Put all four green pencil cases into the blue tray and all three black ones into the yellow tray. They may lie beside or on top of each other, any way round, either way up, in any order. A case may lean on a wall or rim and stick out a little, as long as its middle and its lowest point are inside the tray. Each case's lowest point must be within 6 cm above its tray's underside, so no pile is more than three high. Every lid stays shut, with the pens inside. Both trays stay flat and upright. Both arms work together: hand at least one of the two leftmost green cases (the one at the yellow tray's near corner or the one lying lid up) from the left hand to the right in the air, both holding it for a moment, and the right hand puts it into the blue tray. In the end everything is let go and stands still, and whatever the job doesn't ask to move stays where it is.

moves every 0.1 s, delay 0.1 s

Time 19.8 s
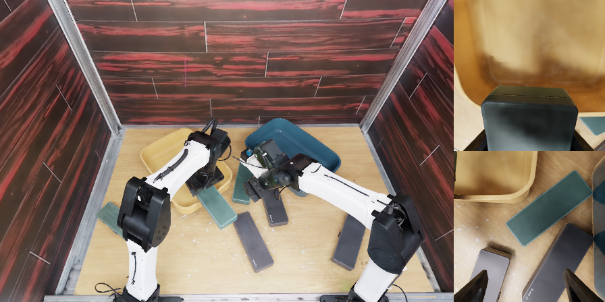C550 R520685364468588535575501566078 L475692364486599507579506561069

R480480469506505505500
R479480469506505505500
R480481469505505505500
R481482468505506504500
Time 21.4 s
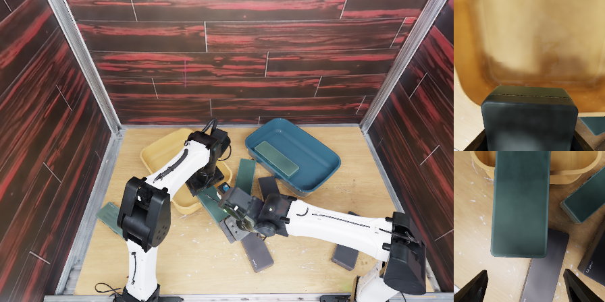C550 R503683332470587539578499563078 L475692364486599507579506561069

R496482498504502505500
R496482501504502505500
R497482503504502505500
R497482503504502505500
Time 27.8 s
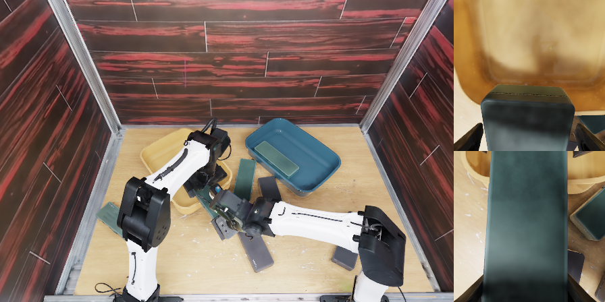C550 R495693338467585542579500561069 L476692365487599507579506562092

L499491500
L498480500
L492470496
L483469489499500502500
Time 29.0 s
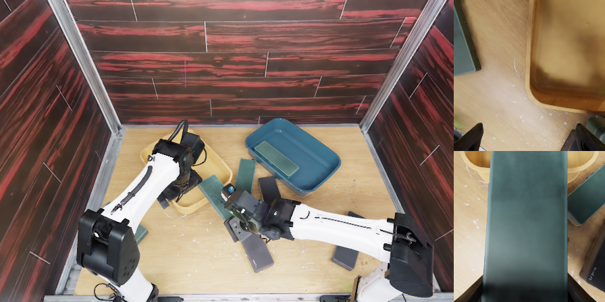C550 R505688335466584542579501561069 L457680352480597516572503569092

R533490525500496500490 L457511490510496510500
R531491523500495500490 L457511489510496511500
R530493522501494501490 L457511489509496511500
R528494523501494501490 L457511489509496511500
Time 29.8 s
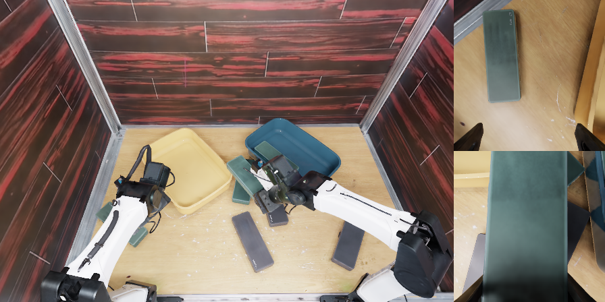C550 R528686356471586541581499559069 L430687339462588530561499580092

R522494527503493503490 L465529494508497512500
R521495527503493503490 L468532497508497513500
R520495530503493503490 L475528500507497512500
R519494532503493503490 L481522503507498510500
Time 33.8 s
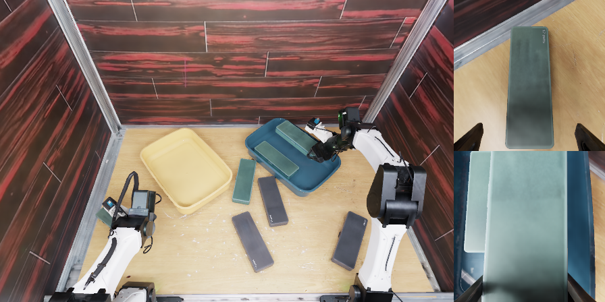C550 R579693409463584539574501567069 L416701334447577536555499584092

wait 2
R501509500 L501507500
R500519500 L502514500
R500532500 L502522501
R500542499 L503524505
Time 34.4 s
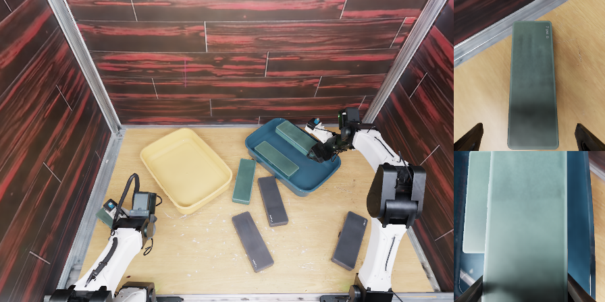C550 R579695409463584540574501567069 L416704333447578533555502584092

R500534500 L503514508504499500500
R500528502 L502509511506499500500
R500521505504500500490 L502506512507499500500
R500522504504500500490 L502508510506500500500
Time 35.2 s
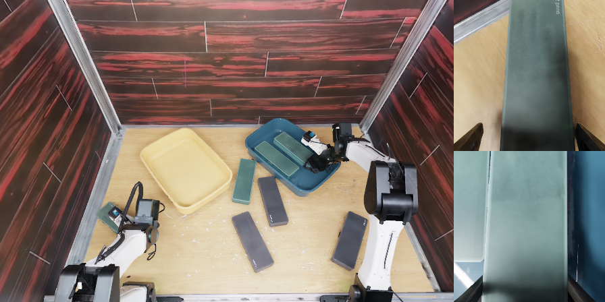C550 R579710409463585539574502567069 L416714332447578532554502584092

R499515499 L502504507503500501500
R499514498 L502502506503500501500
R499514498 L501502506504500501500
R499514498 L501503506504500501500
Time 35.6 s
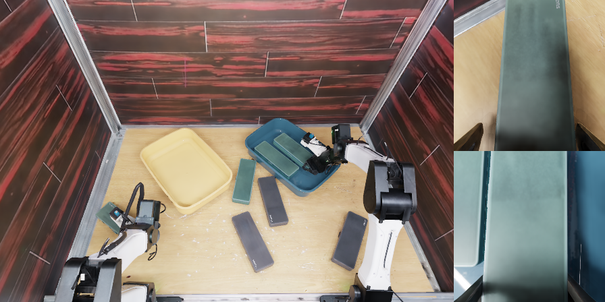C550 R579713409463584540574501567069 L416716333447578532554502584092

R499512498 L501502506503500501500
R499510497 L501500506503500501500
R499508497 L501497506503500501500
R499507497 L501497506503500501500
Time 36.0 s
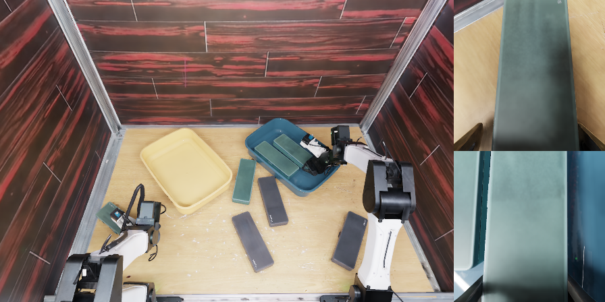C550 R579714410463584540574501567069 L416718333447578533554501584092

R499507497 L501497505503500501500
R499506497 L501497505503500501500
R499503499 L501497504
L500498502
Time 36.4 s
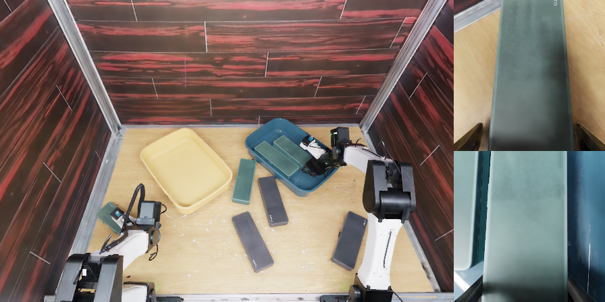C550 R579716409463584540574501567069 L417717334447578534554500584092

L499499501
hold
hold
hold
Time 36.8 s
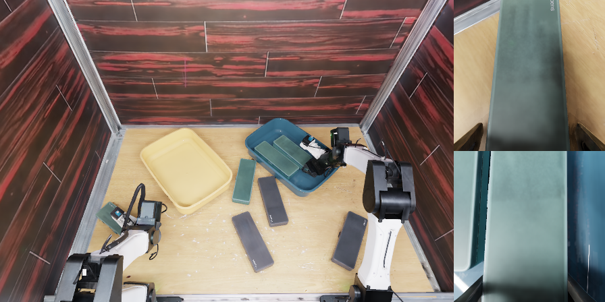C550 R579716409463584540574500567069 L416717334446577535554499584092

hold
R500500499499500500514 L500500499499500500464
R500500499499500500510 L500500500500500500464
R500500499499500500507 L500500500500500500481
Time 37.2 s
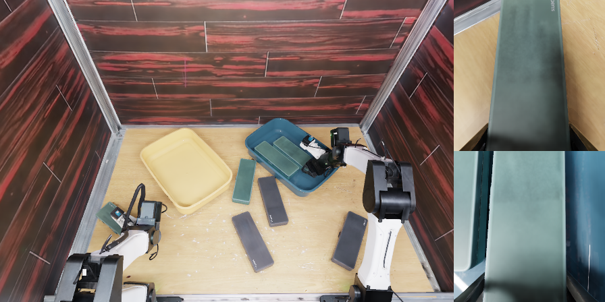C550 R578716409463584540574501567075 L416717334446577535554499584071

L500500500500500500488
L500500500500500500488
L500500500500500500488
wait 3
R501489501 L500489500
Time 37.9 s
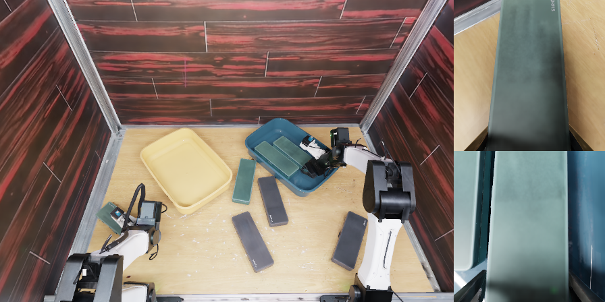C550 R578716409463584539574502567079 L416717334446577535554499584068

R501477501 L500478499
R501464502 L500464500
R501454500 L500453503
R501446498 L500449503
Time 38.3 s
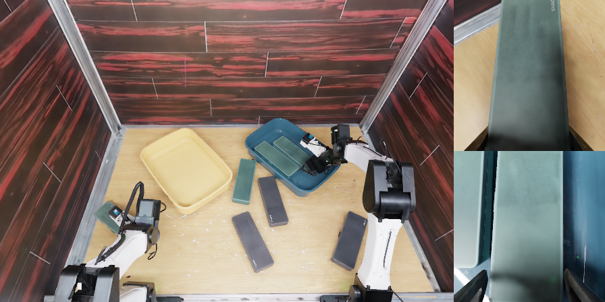C550 R578713409463585538574503567079 L416711334446577535554499584068

R501439497 L500451498
R501438497503500499500 L500456494497500500490
R501441496 L500460493497500500490
R501459494 L500473494
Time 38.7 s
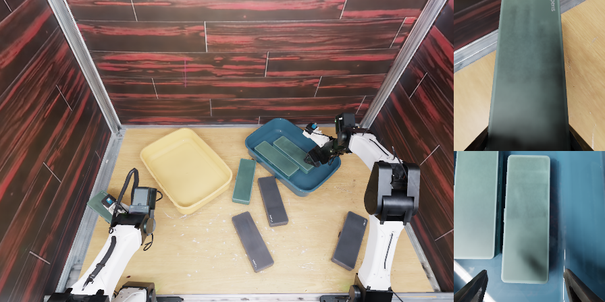C550 R578701410463584538574503567079 L416698335446576537554498584068

R501473492 L501484495
R501483492 L501492497
R501485495 L501492500
R501483498503501499500 L500490502
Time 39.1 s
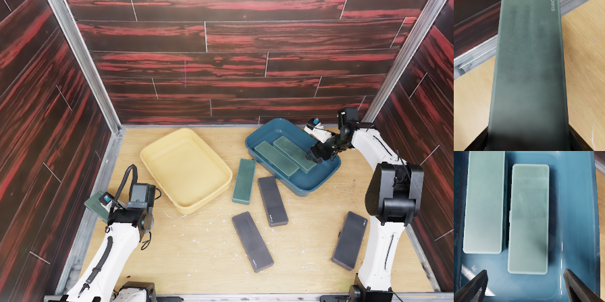C550 R578695409462585537574504567079 L416694333446577533554501584068

R501483499504501499500 L501490504
R501484500504501499500 L501491504
R501488500 L500493504
R501497500 L500496502
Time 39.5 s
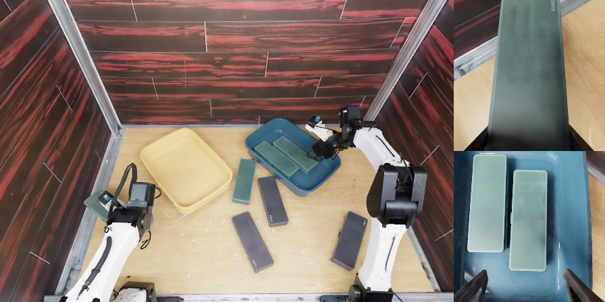C550 R578690409463584540574501567079 L416692334446577534554500584068

R501504500
R501506500
R500506500
R500505500
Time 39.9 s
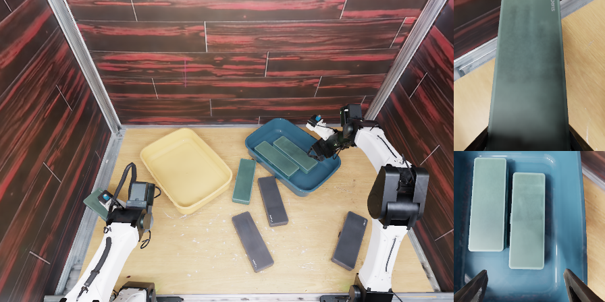C550 R579689409464584540574500567079 L416691334446577535554500584068

R500504501
R500502501
R500501501
hold
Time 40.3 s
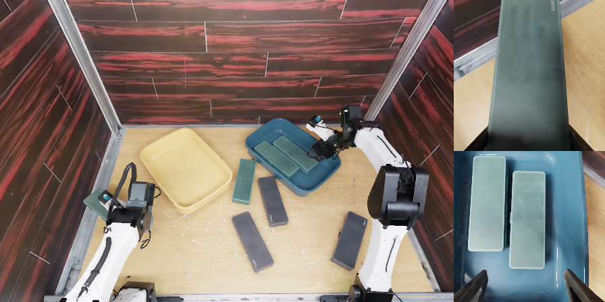C550 R579690409464584540575500566079 L416691334446577535554499584069

R500502500
R500502500
hold
R500502500
R499502500
R499502500
R500502500
R499495493500495500517 L509498503500506500490
R498487487500490501517 L518495506500512500490
R496478479501485501509 L529493510500519500490
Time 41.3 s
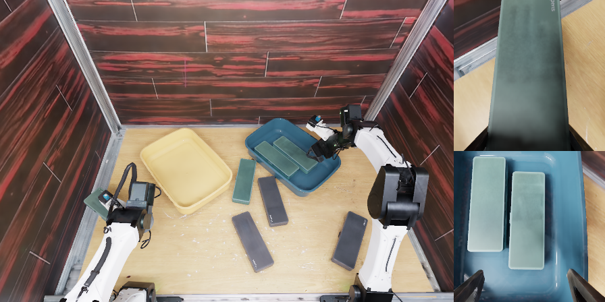C550 R579690409463584540574500567090 L417691335447576536555499583069

R494468473502481503500 L535492512499523500490
R493457470504478503500 L538493512498526500490
R491448469506476504500 L539495512498527500490
R490446467506476504500 L540496512498527500490
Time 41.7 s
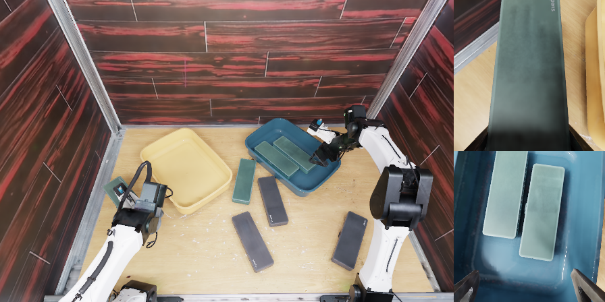C550 R579687402457584532563503577094 L428688339456576548572499569069

R489450463505475505500 L541496514498527500490
R488462457503475505500 L543496516499528499490
R487472452503475505500 L544496518500528499490
R487483449502476505500 L544499518500528499490
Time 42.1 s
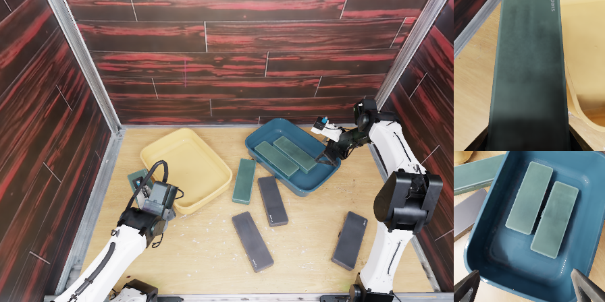C550 R578677395449582526545500589094 L439686342469577556588500548069

R487492448502476506500 L546499518500529499490
R488501451502476506500 L546498519501529499490
R489506454502476506500 L548497519502530498490
R490504462502479506500 L549497520502530498490
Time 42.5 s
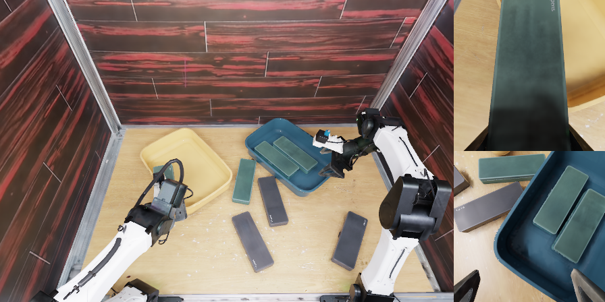C550 R576678382442580514526501597094 L450687346484578561597501523069

R491500468503482506500 L550496519502530498490
R493493478503488505500 L551496519502531498490
R494489483502492504500 L551495519503531497490
R494486488502496504500 L551495519503531497490
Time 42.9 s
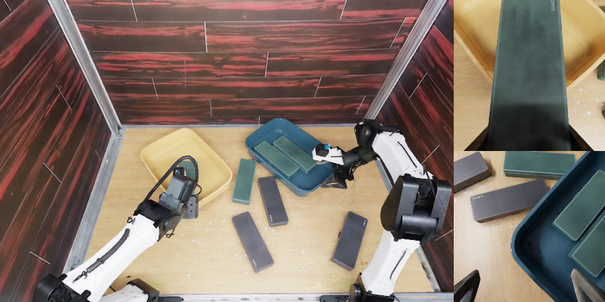C550 R575682375439579506511501599094 L461687350498579562600502500069

R495486489501497504500 L552495518503531497490
R495487489500498504500 L554494518503532497490
R495487490500498504500 L554494517503532496490
R496489491499499503500 L554494516503532496490
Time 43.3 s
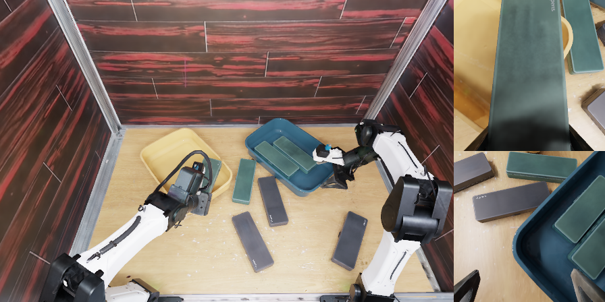C550 R575682375438579506508499600094 L472687355515579559597501474069

R497492493 L554494515504532496490
R498497496 L554494514503533496490
L554494513503533495490
L554494512503533495490
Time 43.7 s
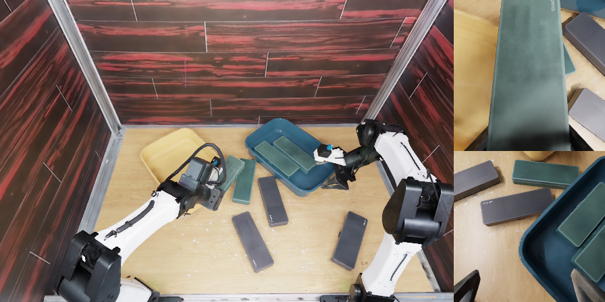C550 R574679372436577504507500600094 L485687360529580553587501450069

L554495510503533495490
L554496509502533495490
L553496508502533496490
L551498506501534496490
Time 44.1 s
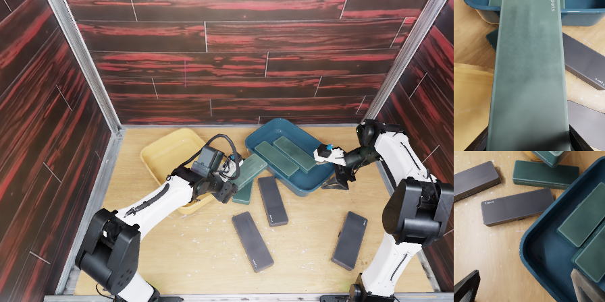C550 R573679372436577504507500600094 L499685367545579542568501426069

L550500503500534497490
L548503500498534497490
L548505498498534497490
L547508496497534497490
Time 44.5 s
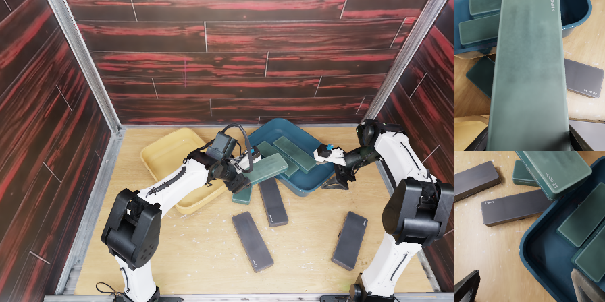C550 R573679372436577504507500600094 L513684373555578530545503411069

L543511494496532497490
L533511491496526497490
L527513488495523497490
L523513487495521497490
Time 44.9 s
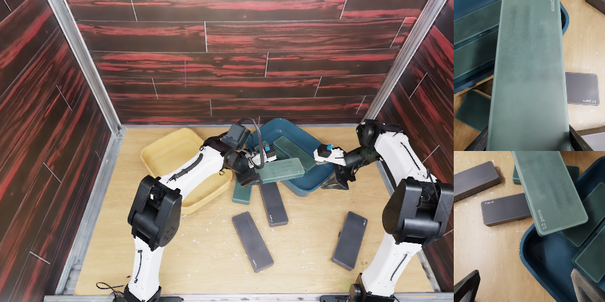C550 R573679372436577504507500600094 L523686377560578516522503403069

L523513490495519497490
L522513489495518497490
L518513488495515497490
L516512487495514496490
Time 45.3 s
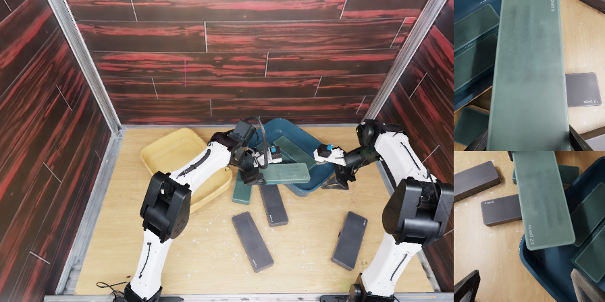C550 R573679372436577504507500600094 L528688378561579509509504401069

L515512487494513496490
L515513489494513496490
L516513489494512496490
L514513487494511496490
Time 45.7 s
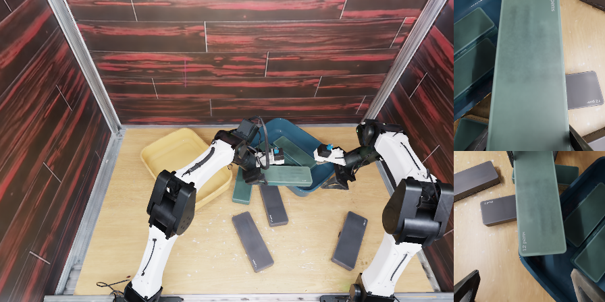C550 R573679372436577505507500600094 L530689378561579504502504400069

L511510486494509496490
L510507486494507495490
L510506488494506495490
L510506489494506495490
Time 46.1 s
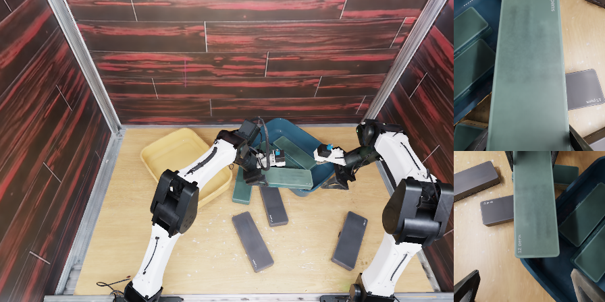C550 R573679372436577505507500600094 L531691378560580501498503400069

L510506489494506495490
L508505490495505496490
L506503491496504497490
L504500494498502497490
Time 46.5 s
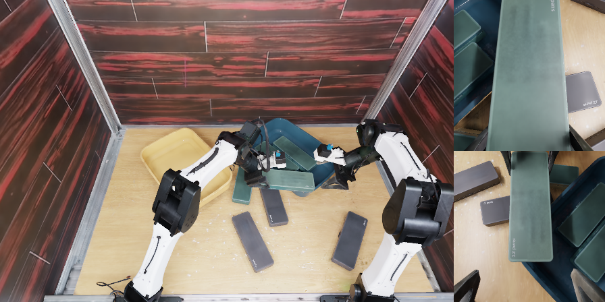C550 R573679372436577505507500600094 L532692376562578497495500400069

L502499497
hold
hold
hold
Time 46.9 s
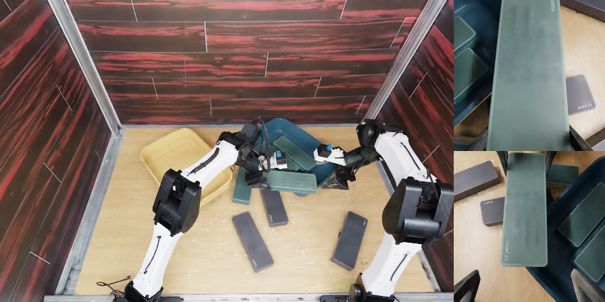C550 R574679372436577505507500600094 L534692375564577494493499400069

hold
hold
L499498502
L499497501
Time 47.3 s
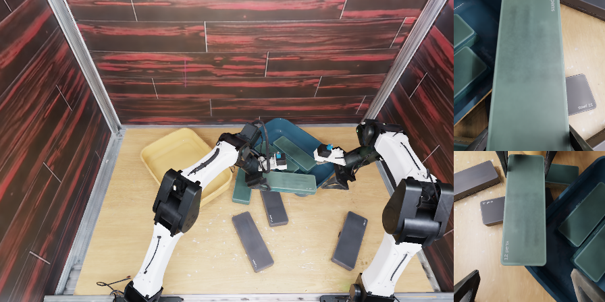C550 R574679372436577505507500600094 L534693375564577494493498400069

L499497501
L499497501
L499497501
L499497501
R495508499 L499497501
R490517498 L499497501
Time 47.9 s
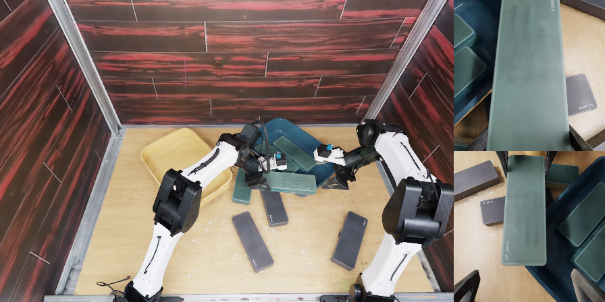C550 R574679372436577505508500600094 L534693375564577494493498400069

R486523500 L499497501
R483520503 L499497501
R484514507505500500500 L500497500
R490507508506500500500 L500497500
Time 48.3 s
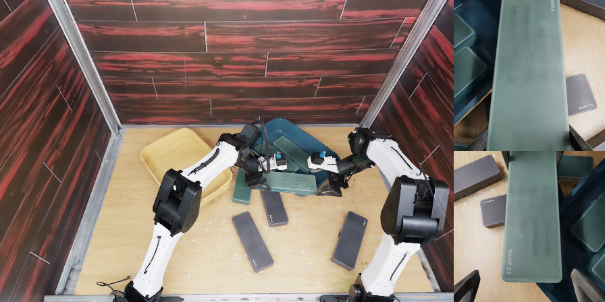C550 R570688370436577501508505600094 L534693375564577494493498400069

R492504508505501500500 L500497500
R493502507505500500500 L499497501
R492502505504500500500 L499497500
R492502504504500500500 L500498500
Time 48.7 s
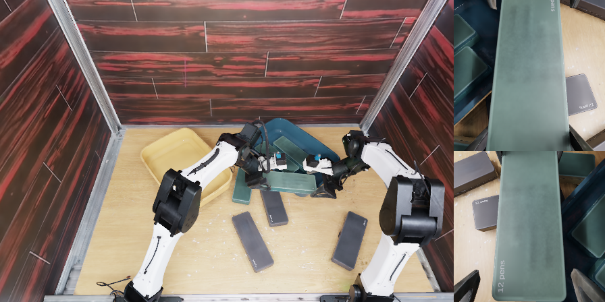C550 R568692371436577503508503600094 L533693375564577495493499400068

R493501504503500500500
R494501504503500500500
R493501504503500500500
R493502503
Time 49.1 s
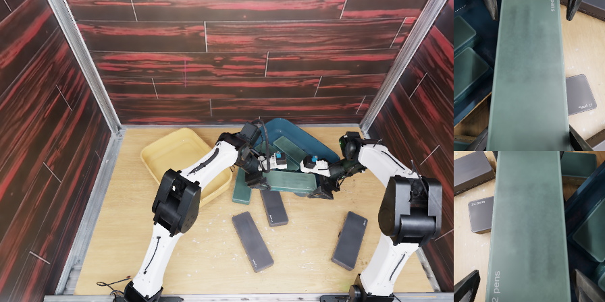C550 R566694372436577503508502600094 L533692375564577495493499400068

R495500503
R497497503
R498497503
R498497502
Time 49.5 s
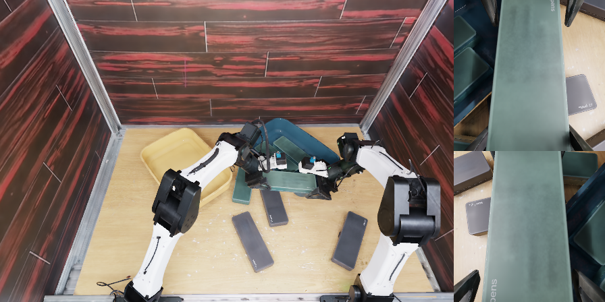C550 R565695372436577504509502600094 L533692375564577495493499400068

R498497502
R498497501
R498497501
R499497500
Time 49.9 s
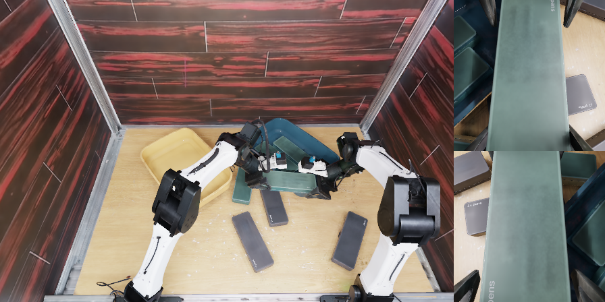C550 R565695372436577504509501600094 L533692375564577495493499400068

R500498500
hold
hold
hold
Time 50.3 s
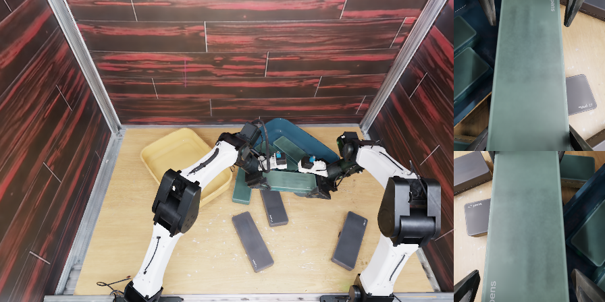C550 R565694372436577505508500600094 L533692375564577495493499400068

hold
R500500500500500500462
R500500500500500500462
R500500500500500500480
R500500500500500500489
